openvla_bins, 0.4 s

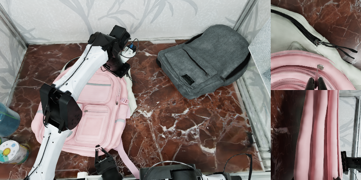R -133 229 705, -47 -70 54, -8 -58 -81, 40. L -67 -73 824, 13 32 94, 78 56 -30, 5. Camera 789, -2 -48 -87

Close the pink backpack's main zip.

128 128 128 128 128 128 2 141 155 109 116 142 179 0
